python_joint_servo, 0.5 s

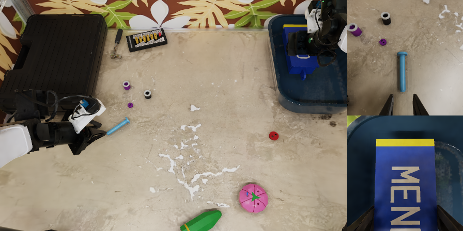R joints -3 138 119 -39 -1 -1, 596 -330 72, 52 -1 -86, -2 -100 0, 81. L joints 12 90 40 -16 39 56, 322 264 49, 42 -56 -71, -80 -61 0, 26. Camera 18 24 703, 47 5 -88, 3 -100 -4
right.servo_j([-0.050, 2.402, 2.084, -0.688, -0.018, -0.026])
right.gripper.move(0.081)
left.servo_j([0.210, 1.574, 0.706, -0.283, 0.688, 0.970])
left.gripper.move(0.026)

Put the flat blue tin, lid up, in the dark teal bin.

right.servo_j([-0.050, 2.437, 2.059, -0.658, -0.017, -0.026])
right.gripper.move(0.070)
